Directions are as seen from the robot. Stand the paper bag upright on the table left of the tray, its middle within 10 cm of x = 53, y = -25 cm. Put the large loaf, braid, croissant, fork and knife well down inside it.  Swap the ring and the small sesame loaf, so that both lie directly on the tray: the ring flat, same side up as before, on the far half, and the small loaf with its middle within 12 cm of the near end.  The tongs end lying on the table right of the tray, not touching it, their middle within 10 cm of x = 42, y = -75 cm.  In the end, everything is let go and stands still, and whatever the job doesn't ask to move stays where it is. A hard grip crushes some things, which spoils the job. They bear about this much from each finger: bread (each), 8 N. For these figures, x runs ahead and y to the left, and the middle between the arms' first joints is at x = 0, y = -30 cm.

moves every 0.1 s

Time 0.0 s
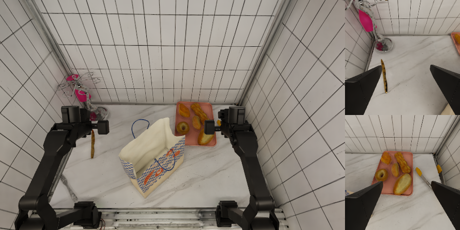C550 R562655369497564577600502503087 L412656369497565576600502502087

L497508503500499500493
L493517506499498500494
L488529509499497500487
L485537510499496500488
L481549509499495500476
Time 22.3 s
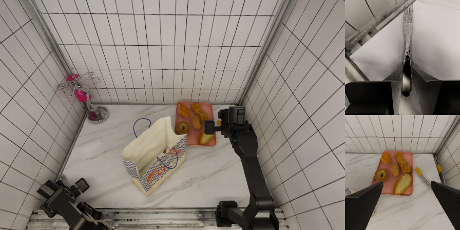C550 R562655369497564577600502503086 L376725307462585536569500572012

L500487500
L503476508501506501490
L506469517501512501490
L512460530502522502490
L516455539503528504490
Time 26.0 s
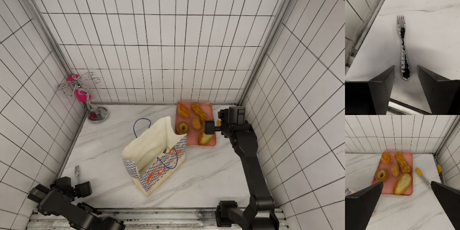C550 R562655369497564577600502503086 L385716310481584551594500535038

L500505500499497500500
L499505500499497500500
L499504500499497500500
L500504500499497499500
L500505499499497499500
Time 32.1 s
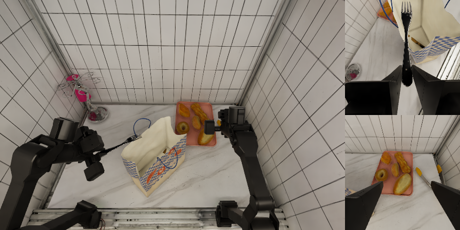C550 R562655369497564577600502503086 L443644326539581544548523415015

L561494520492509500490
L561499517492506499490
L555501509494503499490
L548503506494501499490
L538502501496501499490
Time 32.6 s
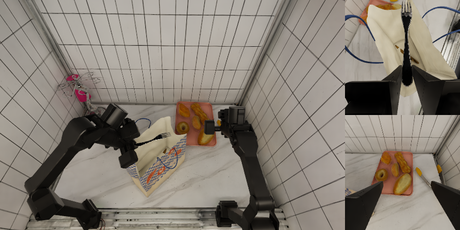C550 R562655369497564577600502503086 L468646332541586531541513410015

L529502500497500499490
L515501499
L505500501
hold
hold
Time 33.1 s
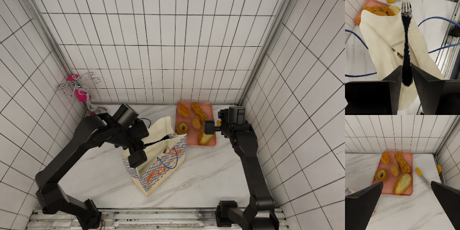C550 R562655369497564577600502503086 L476647332542586528541510409015

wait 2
L500499506502504500490
L502499511503508501490
L501499519506513502490
L501500524507515503490
L497506517507511509490
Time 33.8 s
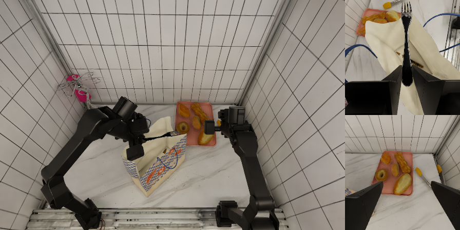C550 R562655369497564577600502503086 L476646339544586527526517405014

L493511508507505515490
L493511504507503516490
L495508506507505515490
L498505506508507513490
L500504507509507513490
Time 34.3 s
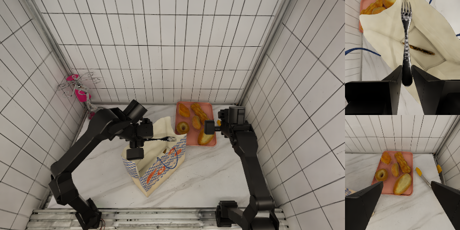C550 R562655369497564577600502503086 L474651343525590535508534406014

L503505507508508513490
L506505507507509513490
L507506507506510512490
L507507508506511512490
L508507509506511512490
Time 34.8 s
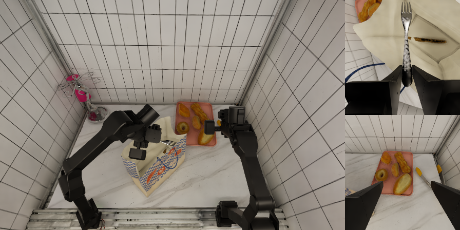C550 R562655369497564577600502503086 L477654347512590542483544412014

L510505510506512512490
L513507513505512512490
L514510517504513513490
L513520512501511515490
L513527506499510515490
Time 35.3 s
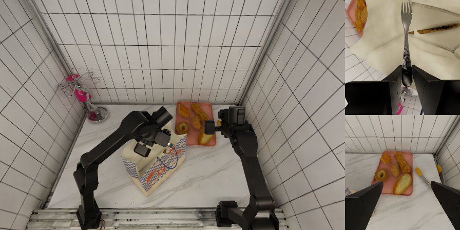C550 R562655369497564577600502503086 L482659353503589546457543421014

L512520505498505504490
L510509507497501494490
L507500510498499487490
L506498510498499486490
L505509510497502490490
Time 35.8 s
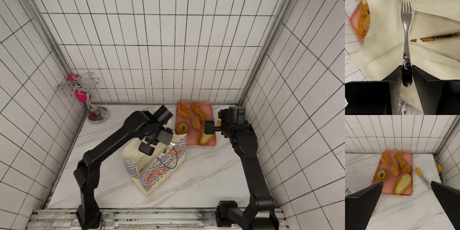C550 R562655369497564577600502503086 L487665357513590542459543420014

L504520510496504494490
L502529507495506499490
L500531504495505502490
L499532500495505504490
L499533499495506505490
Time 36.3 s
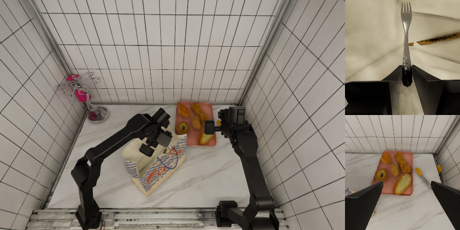C550 R562655369497564577600502503086 L487680359516593533452536420014

L498533498495506505490
L496533498495506506490
L495533496495505506490
L495533495495506506490
L495530493494505506490
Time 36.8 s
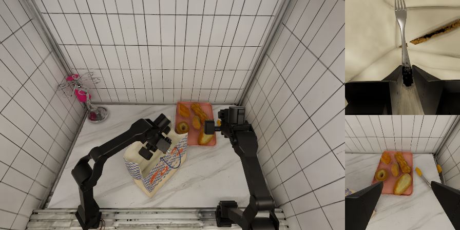C550 R562655369497564577600502503086 L486689358514595529443531424014

L494530493494504506490
L495522495496502505490
L496519496496501504490
L496515497496501504490
L496515496496500504490
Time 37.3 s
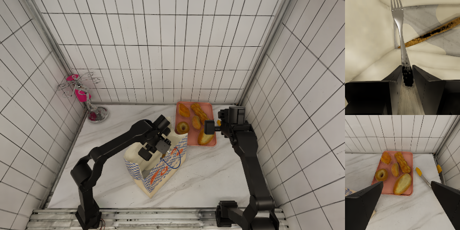C550 R562655369497564577600502503086 L486691358514595528441531426014

L497514497496500503490
L497514497496500503490
L497515497497501503490
L497514496497501503490
L497514496496500503490
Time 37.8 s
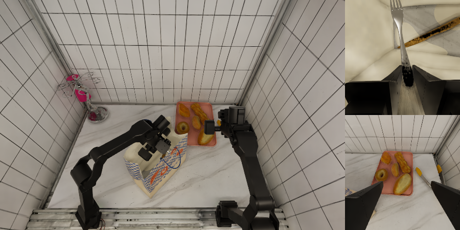C550 R562655369497564577600502503086 L485692358514595528441531426014

L497514497496500504490
L497513497497501503490
L497514496497501503490
L497514496497500503490
L497514496496500504490
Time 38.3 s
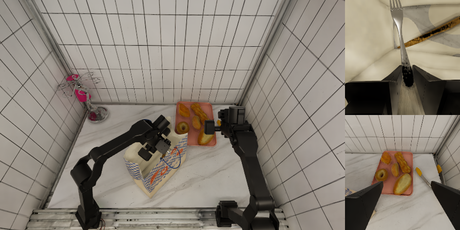C550 R562655369497564577600502503086 L485691358514595528441530426015

L497514497496500504490
L498514497497500503490
L497514497497501503490
L497514497496501503490
L497513496496500503490
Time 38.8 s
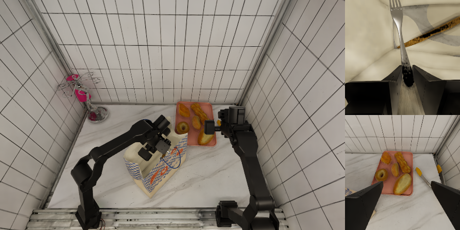C550 R562655369497564577600502503086 L485692358514595527440530425015

L497513497497500503490
L497514497497501503490
L497515497496500503490
R499507505 L499507498498500501516
R498514511500502500500 L501499500500500500516
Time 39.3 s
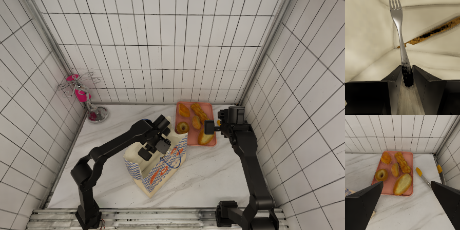C550 R562656370497564577600502503086 L485694357512596525440527425024

R497526517500503500500 L500502499500500500514
R497531521501505501500
R495541523502506501500 L501497500
R494547523503506501500
R493548520505507501500 L500491501503501500500
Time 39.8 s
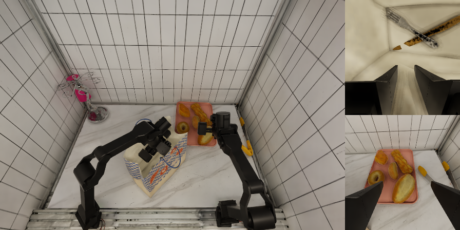C550 R559675380503562579600503494086 L485696357511596524439526425029

R493545517506508502500 L500481503507503500500
R494540513507508503500 L501471504510502498500
R495536510508508503500 L502465504510501495500
R496530505510507503500 L504463503509500492500
R497526503511508504500 L505462502508501491500
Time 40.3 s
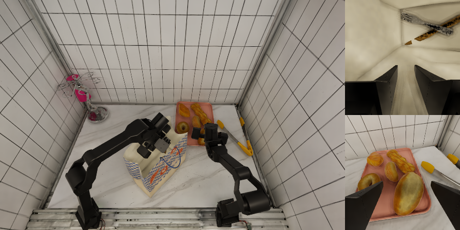C550 R556694385511550586598509482086 L486681359518591538440541432029

R496522500510507505500 L508464496507505490500
R496520499510507505500 L512464491506508490500
R494518497509505505500 L514464486505513490500
R492517497508503505500 L514463483505516490500
R491516497505500504500 L501458491507510490500
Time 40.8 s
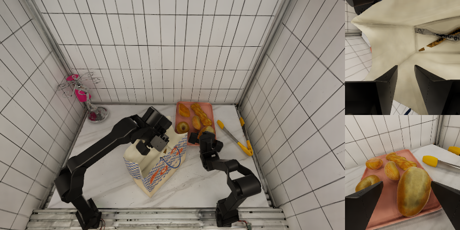C550 R553704384515538591595520476086 L492663354541582541438558447029

R491516498502499503500 L490453500509501489500
R495509499 L489454500507498489500
R499503500 L494458495505499489500
L489456491500495486509
L481451490495490484509
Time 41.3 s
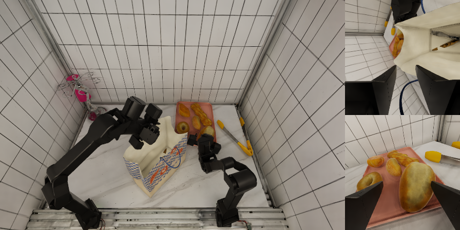C550 R552707384513538592595523477086 L488640353554568549454573449037

L466455492489482482512
L455463494485476481506
L451484497483472483508
L452499499481471486500
L455513503481470489500
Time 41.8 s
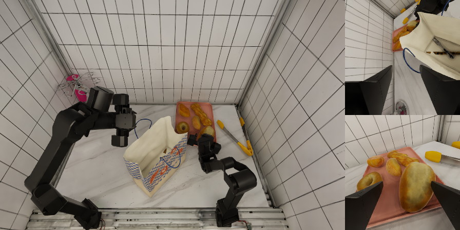C550 R552707384513538592595523477086 L465629352548568556504562421048

L455519507482469490500
L456522509485468489500
L456523511487467488500
L456521510490467487500
L456520510492467486500
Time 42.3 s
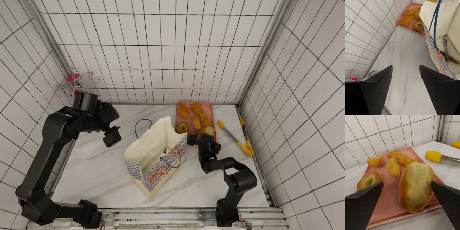C550 R552707384513538592595523477086 L443639356529574561559537428048

L456517508495467484500
L456515507498466483500
L457513505501467483500
L457512503503468483500
L462510500504472484500
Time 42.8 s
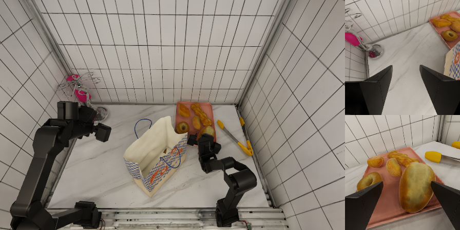C550 R552707384513538592595523477086 L421646359510569572596513474048

L467507499505476486500
L475505498505481489500
L480504498504485491500
L490503499502492495500
L497502500
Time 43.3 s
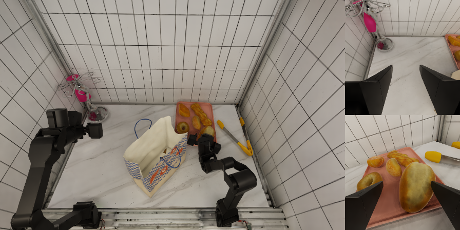C550 R552707384513538592595523477086 L411648359500563577600499501048

hold
hold
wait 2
R501504501501499497500
R503508501501499495500
R506512500501498493500
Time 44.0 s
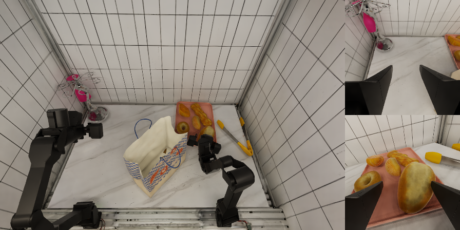C550 R553709384514536592596519478086 L411648359500563577600499501048

R507514500502498492500
R505515503501498494500
R503514505
R501514506
R501513505
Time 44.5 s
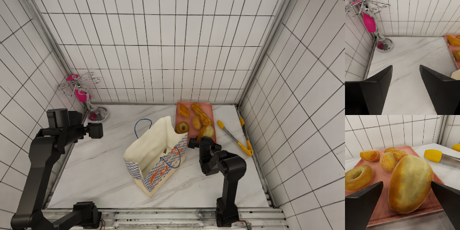C550 R555716386515534593597513480086 L411648359500563577600499501048

R501511504
R501508504
R500504502
R500502500
hold
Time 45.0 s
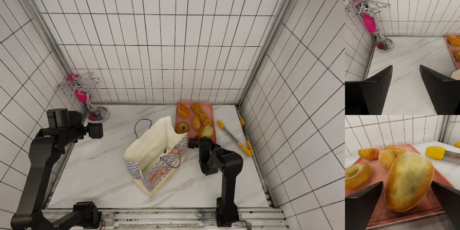C550 R555718387514534593597513481086 L411648359500563577600499501048

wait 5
R500500500500500500495
R500500500500500500495
R500500500500500500495
R500500500500500500495
R500500500500500500495
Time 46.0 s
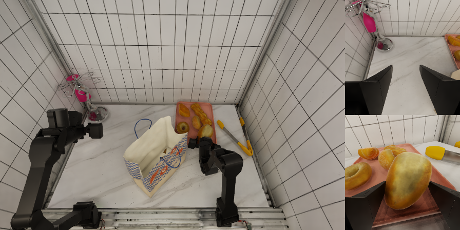C550 R555718387514534593597513481074 L411648359500563577600499501048

R500500500500500500495
R500500500500500500495
R500500500500500500495
R500500500500500500495
R500500500500500500495
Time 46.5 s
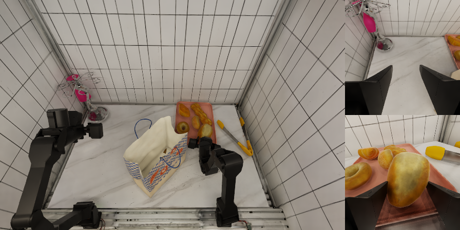C550 R555718387514534593597513481063 L411648359500563577600499501048

R500500500500500500495
R500500500500500500495
R500500500500500500495
R500500500500500500495
R500500500500500500495
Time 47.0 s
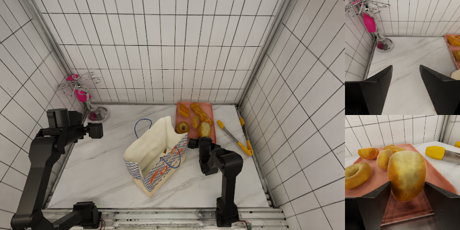C550 R555718387514534593597513481053 L411648359500563577600499501048

R500500500500500500495
R500500500500500500495
R500500500500500500495
R500500500500500500495
R500500500500500500495
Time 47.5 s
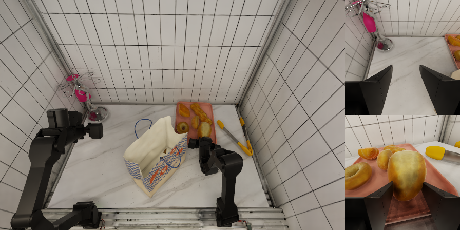C550 R555718387514534593597513481046 L411648359500563577600499501048

R500500500500500500495
R500500500500500500495
R500500500500500500495
R500500500500500500495
R500500500500500500495
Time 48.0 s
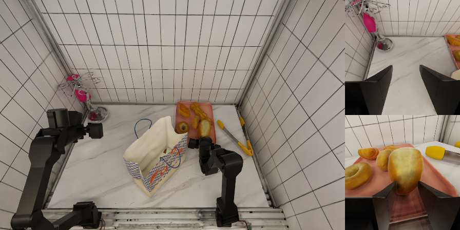C550 R555718387514534593597513481037 L411648359500563577600499501048

R500500500500500500495
R500500500500500500495
R500500500500500500495
R500500500500500500495
R500500500500500500495
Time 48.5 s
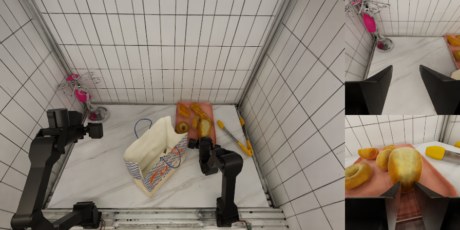C550 R555718387514534593597513481024 L411648359500563577600499501048

R500500500500500500495
R500500500500500500495
R500500500500500500540
R500500500500500500540
R500500500500500500540
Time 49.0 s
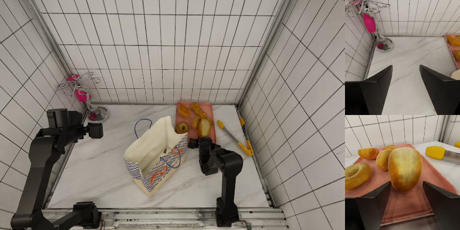C550 R555718387514534593597513481061 L411648359500563577600499501048

R500500500500500500529
R500500500500500500521
hold
hold
hold
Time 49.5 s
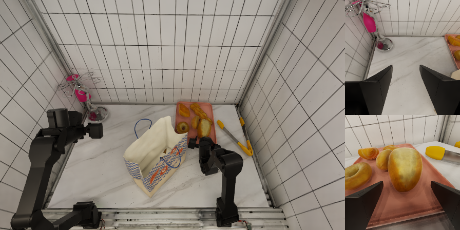C550 R555718387514534593597513481086 L411648359500563577600499501048

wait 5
R500494497
R499487494
R498481491
R498478489
R499481490
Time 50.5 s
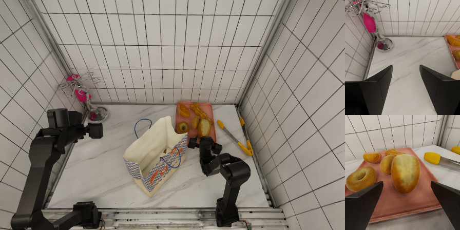C550 R554711384514534593597513481086 L411648359500563577600499501048

R499484492
R500491496
R500497499
hold
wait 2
R503498505500501499500
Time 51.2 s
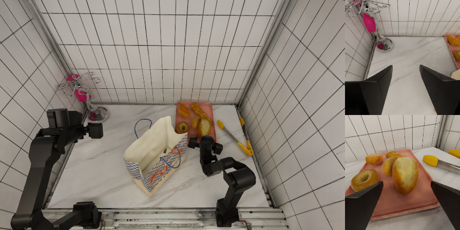C550 R554707382514534593597513481086 L411648359500563577600499501048

R508497511500501498500
R501498519499495494500
R490501524498490491500
R491500525499490492500
R500498524500494495500
